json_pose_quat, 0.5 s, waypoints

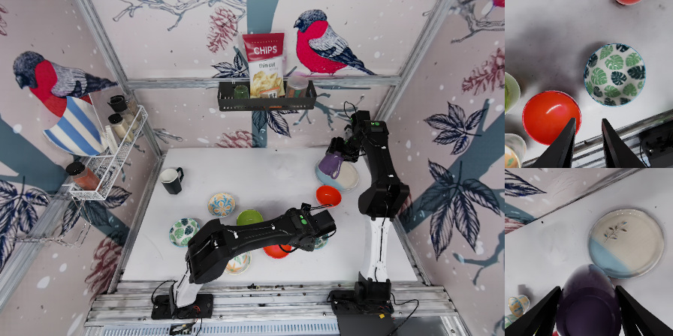R 528 -310 189, 37 20 -91, -24 -92 -30, 71. L 186 -103 113, 30 -15 -94, -35 -94 4, 32. Camera -120 65 881, 65 -1 -76, -2 -100 -1
{"right": {"position": [0.528, -0.310, 0.189], "rotation": [0.129, -0.966, 0.148, -0.170], "gripper": 0.071}, "left": {"position": [0.186, -0.103, 0.113], "rotation": [0.048, 0.970, -0.173, 0.161], "gripper": 0.032}}

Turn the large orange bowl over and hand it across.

{"right": {"position": [0.569, -0.372, 0.145], "rotation": [-0.030, -0.958, 0.126, -0.256], "gripper": 0.064}, "left": {"position": [0.162, -0.083, 0.093], "rotation": [-0.099, 0.952, -0.258, 0.135]}}
